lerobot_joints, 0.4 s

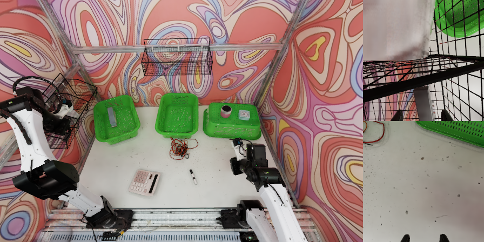R joints 0 41 35 -47 -8 -12, 220 -282 148, 62 15 -77, 25 -97 1, 27. L joints 32 97 119 -90 0 43, 298 490 309, 32 19 -93, -14 -96 -24, 34. Camera -122 -52 853, 65 3 -76, 0 -100 -3
{"right_j1.pos": 0.4, "right_j2.pos": 40.7, "right_j3.pos": 35.3, "right_j4.pos": -46.5, "right_j5.pos": -8.0, "right_j6.pos": -11.9, "right_grip.pos": 30, "left_j1.pos": 31.7, "left_j2.pos": 97.5, "left_j3.pos": 118.7, "left_j4.pos": -89.6, "left_j5.pos": 0.2, "left_j6.pos": 42.7, "left_grip.pos": 37}

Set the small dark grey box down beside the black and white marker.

{"right_j1.pos": 0.4, "right_j2.pos": 40.7, "right_j3.pos": 35.3, "right_j4.pos": -46.5, "right_j5.pos": -8.0, "right_j6.pos": -11.9, "right_grip.pos": 28, "left_j1.pos": 32.1, "left_j2.pos": 97.1, "left_j3.pos": 114.0, "left_j4.pos": -86.3, "left_j5.pos": -0.5, "left_j6.pos": 44.4, "left_grip.pos": 38}
